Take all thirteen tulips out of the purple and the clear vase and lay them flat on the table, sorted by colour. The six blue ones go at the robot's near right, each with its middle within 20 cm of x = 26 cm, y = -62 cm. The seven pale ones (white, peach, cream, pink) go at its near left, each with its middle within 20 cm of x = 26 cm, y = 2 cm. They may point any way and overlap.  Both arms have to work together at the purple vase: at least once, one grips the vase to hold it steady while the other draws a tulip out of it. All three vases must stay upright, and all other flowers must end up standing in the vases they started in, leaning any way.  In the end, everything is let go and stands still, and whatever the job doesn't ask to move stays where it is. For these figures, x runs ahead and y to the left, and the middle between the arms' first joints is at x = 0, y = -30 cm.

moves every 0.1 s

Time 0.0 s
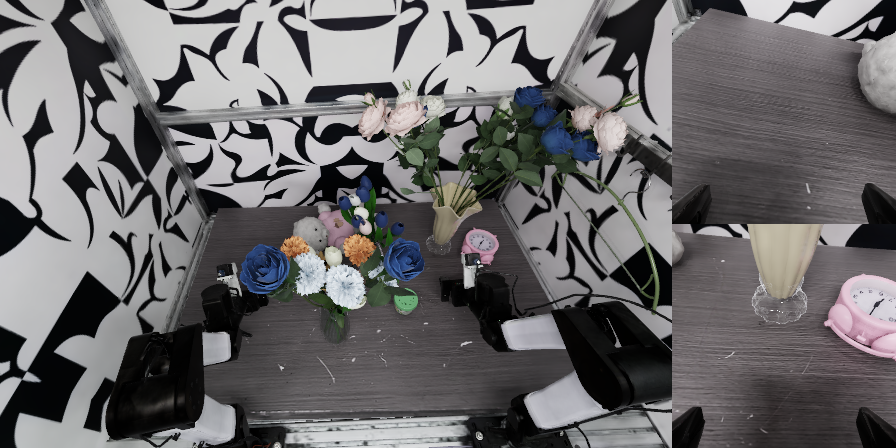C548 R583693369499548588599491506094 L429690362499544590598483510093

R490488498506495503500 L514501502502508501500
R481477497511490507500 L529502505504515502500
R472465496516487510500 L539503507505521502500
R468451499521485512500 L546501507507525502500
R472453501520488510500 L537496507508521502500
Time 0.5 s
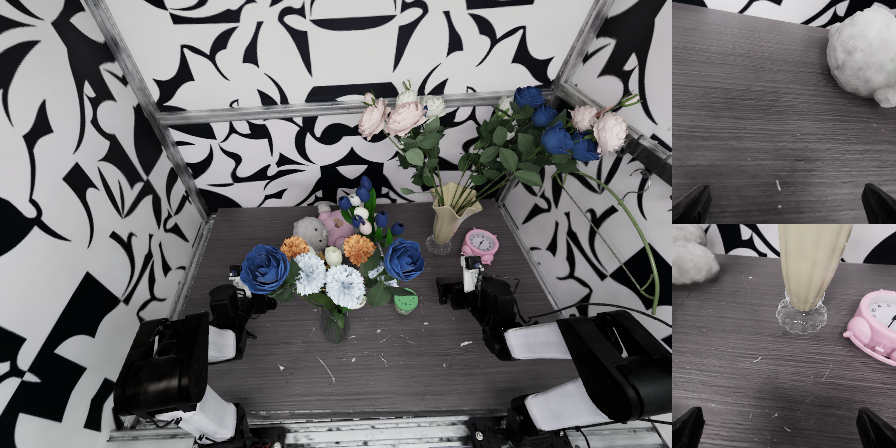C548 R578688367486539591599497516094 L438694363513543589598483494093

R470453500519488510495 L535493508509520502500
R468453498518488510495 L536492508510520502500
R470454497517488510495 L535491509509519502500
R470452496518488510495 L536490510510520501500
R469452495518488510495 L536487512511521501500
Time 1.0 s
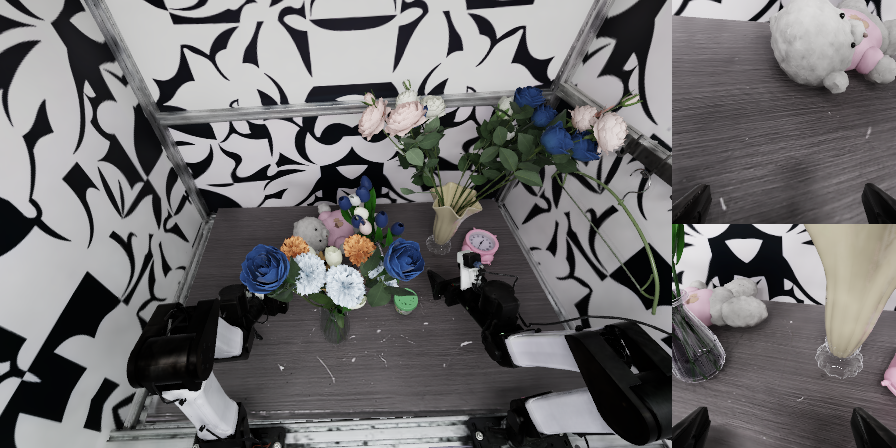C548 R567675366470522593595503530086 L449696365532539586595484472093

R469454494517489510495 L535488512511520501500
R469451494517489511495 L536490510511521500500
R470449493517489511495 L537490509511521500500
R471449494517489511495 L536491508510520500500
R471446494518489512495 L541490508511523499500
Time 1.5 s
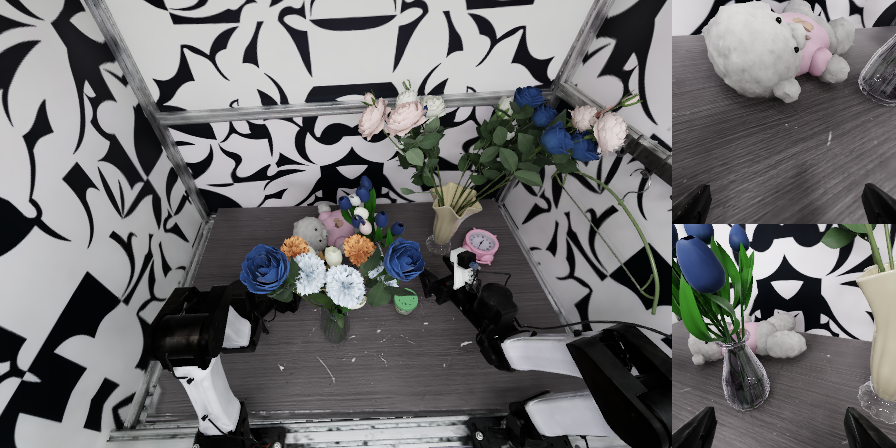C548 R555664363456505589589507544077 L460696368551533580586486451093

R470443495518489513495 L546491508512525499500
R474448496517490512495 L550493508512527498500
R478455496514491510495 L552493506512528497500
R487469498510495508495 L552492505512529496500
R492478498507497506495 L551492504512529496500
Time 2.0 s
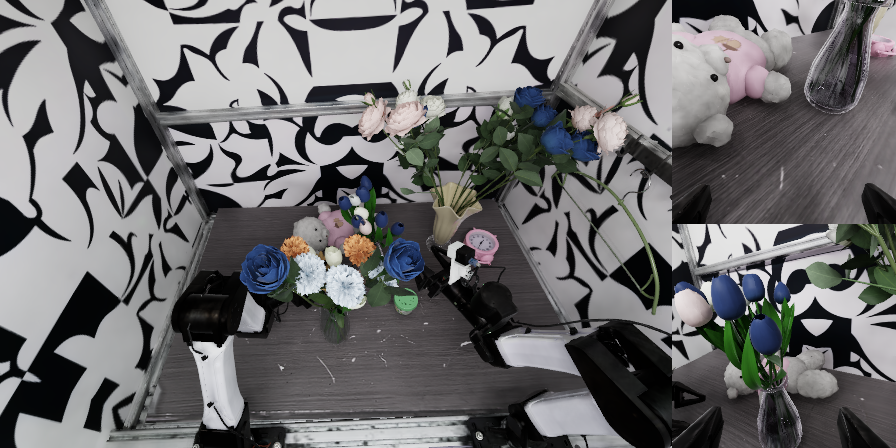C548 R547651362447489584584509554070 L476696372571524566569489429093

R496484500505498504495 L551491502513528495500
R498486500504499503495 L551491500512528493500
R498487500503499503495 L548486501512526491500
R498487501503499503495 L542482502511523491500
R498488500503499503495 L530481501509517492500
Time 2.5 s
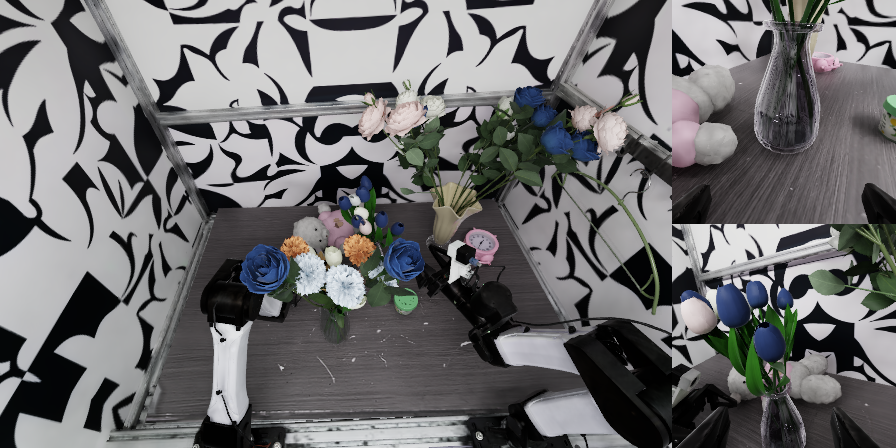C548 R546649362446486583583510555060 L495693377590509542542496409093

R499490500503500502495 L522481503506513493500
R499495499502500501495 L516485505503511495500
R500497499501500500495 L514488507502509496500
R500499500500500500495 L513491506501508497500
L511495504499507497500
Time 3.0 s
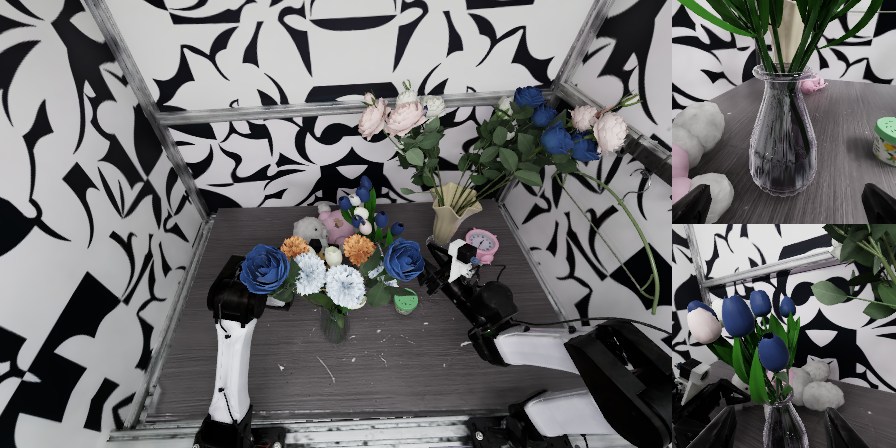C548 R545647361446483582582510556052 L499686381594501533533500406093

L510498503499506498500
L508498504499505498500
L507497504499505499500
L507497505499505499500
L507499503499504499500
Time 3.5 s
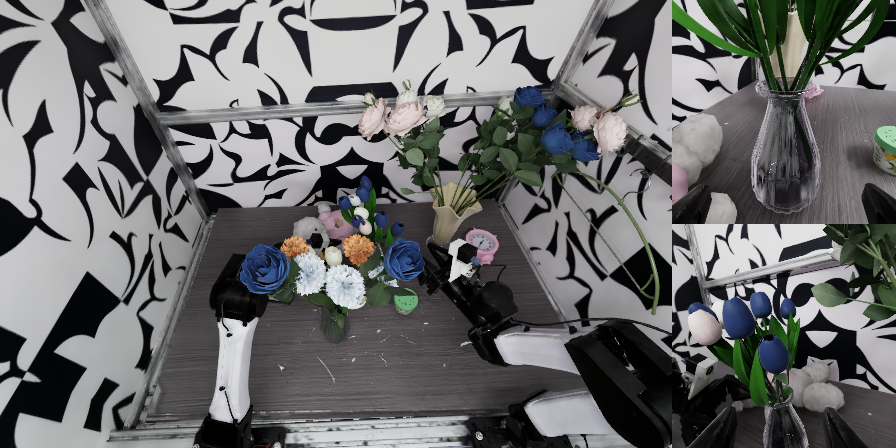C548 R545647361446483582582510556052 L501684383596499529529500404093

L506503501498503500500
L505506499497503500500
L504506499497503500500
L504506499497502500500
L504505500
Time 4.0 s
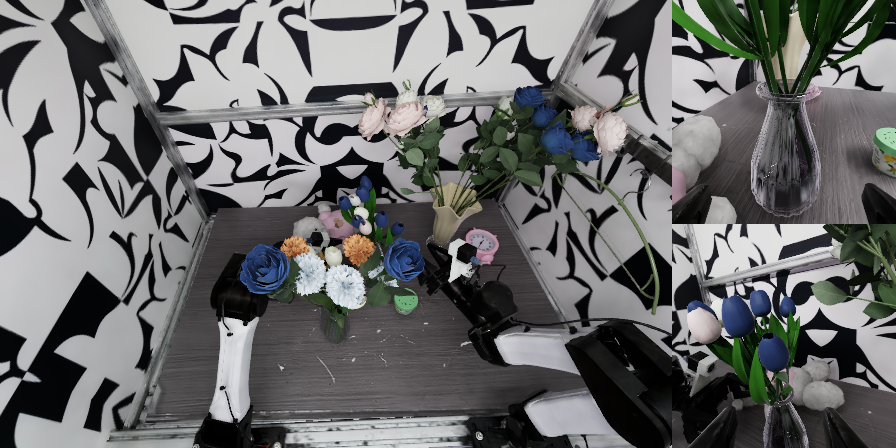C548 R545647361446484582582510556052 L501684384596499528528499404093

L504504500
L503503500
hold
hold
hold
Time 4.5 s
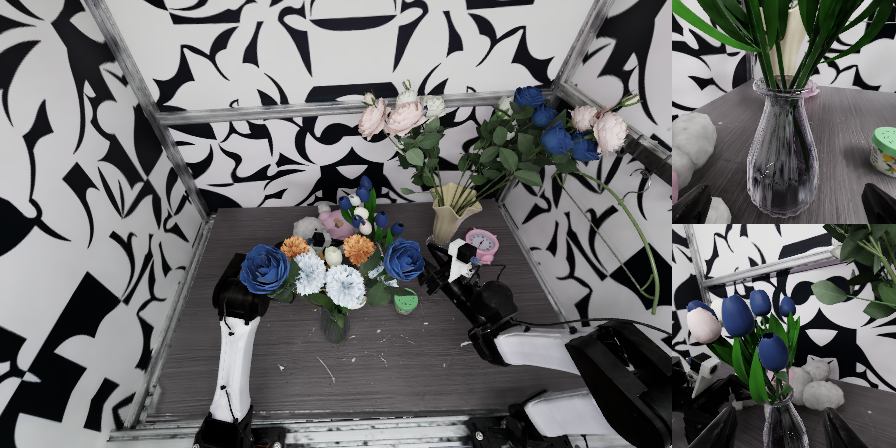C548 R545648361446484582582510556052 L502685383596499527527497404093

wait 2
R490498511501500499500 L512499504
R480496522502501498500 L524498508
R476498527501501497500 L530498509
R476504530500502496495 L534499510500499501495
R478506532499503496495 L534502512499497501495
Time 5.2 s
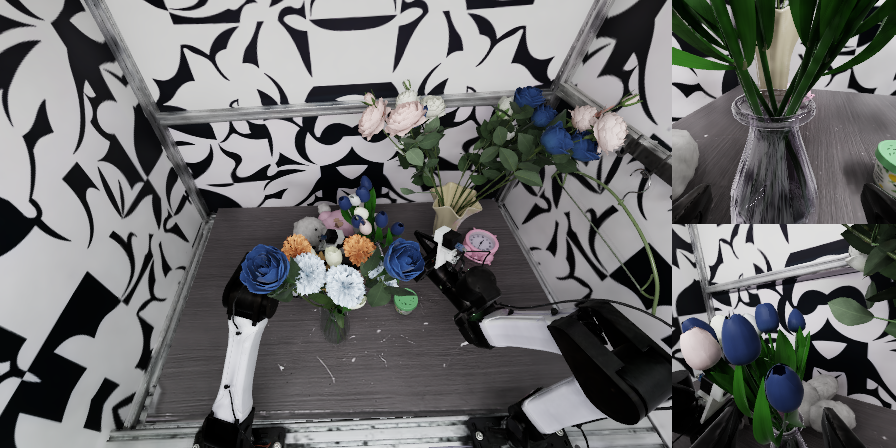C548 R538643368444481581581508558050 L512684384597499523523498403091

R484508525499503496500 L522503513500496501500
R485509524498503496495 L517504512500496501495
R486509525498502497495 L513504511500496501495
R487508524498502497495 L511502510501496500495
R490511519497502497495 L509500508501496500495
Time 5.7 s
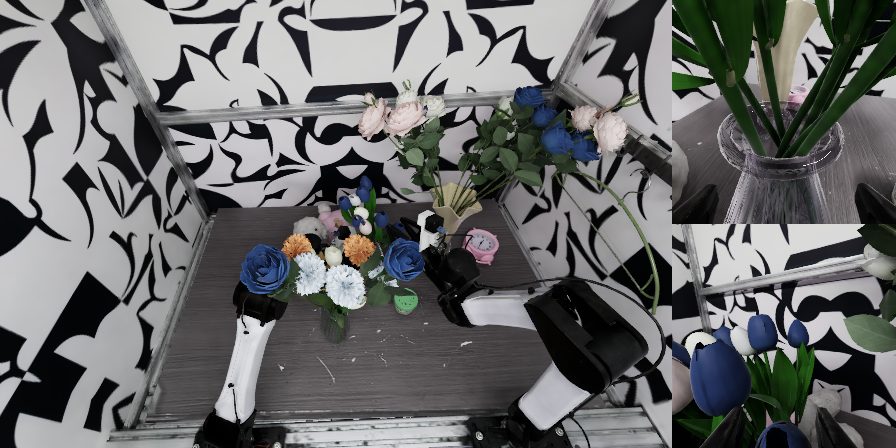C548 R531641379445480581582507557041 L521685388597500524524497403083

R495514510497502497495 L505500505501497500495
R496514507497501497495 L501500505501497500495
R497514505497501497495 L499500505501497500495
R498513504497501497495 L499500505501497500495
R498513504498501497495 L499500504501498500495
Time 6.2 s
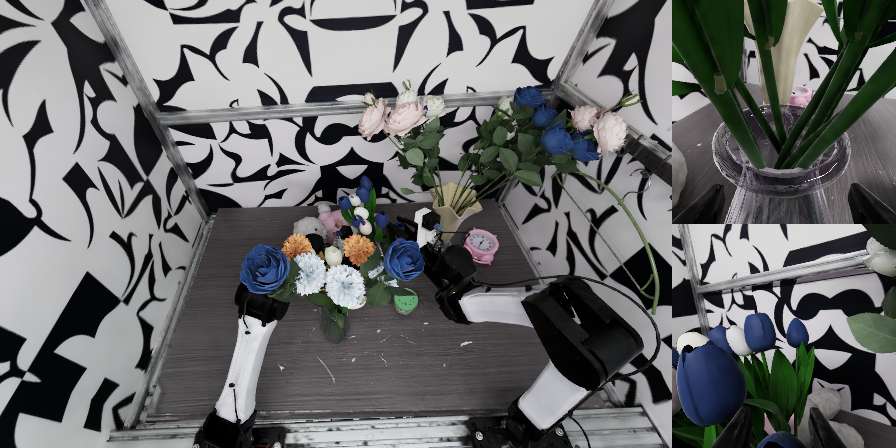C548 R530641380445481582582507556033 L522685388597500525525496403076

R498512503498501497495 L499500503501498500495
R498510503498501498495 L499500503501498501495
R499506502499501499495 L499500502501499501495
R500502501500500500495 L499500501501499500495
R500501500500500500495 L499500500501500500495
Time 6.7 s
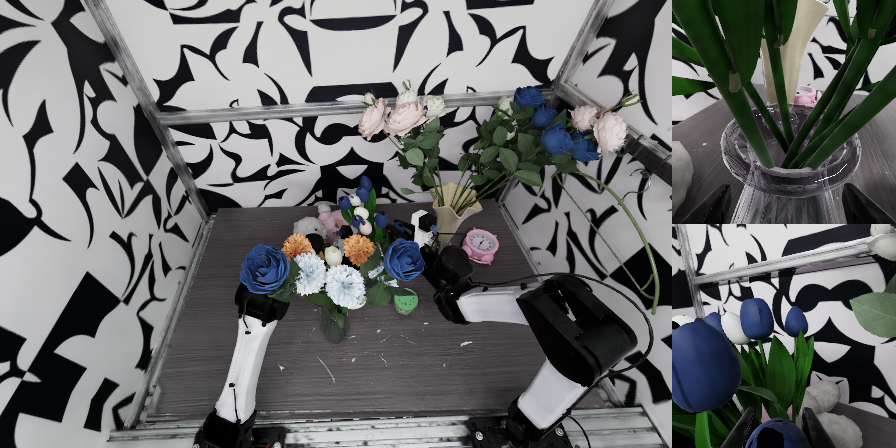C548 R529645381446484582583506556025 L521685389596500527527497404067

R500499500500500500495 L499499500500500500495
R500498500501500500495 L500499499500501500495
R500498500501500500495 L500499499500500500495
R500498500500500500495 L500499500500500500495
R500498500500500500495 L500500500500500500508
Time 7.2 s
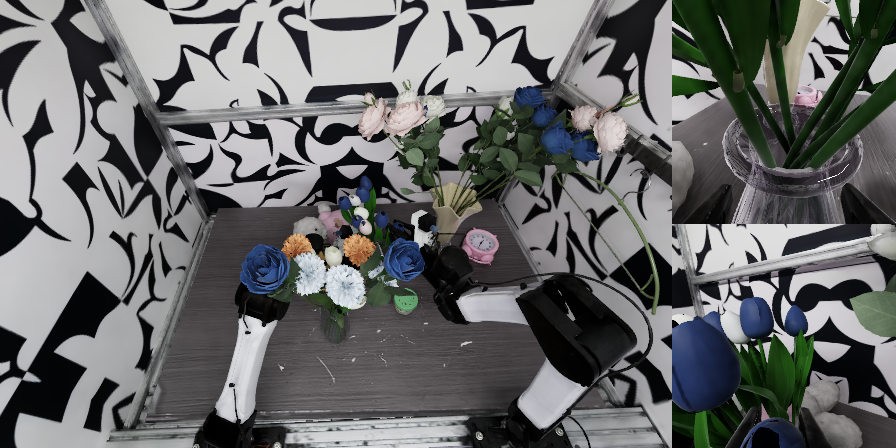C548 R529645381446484582583506556021 L521685389596500527527497404066

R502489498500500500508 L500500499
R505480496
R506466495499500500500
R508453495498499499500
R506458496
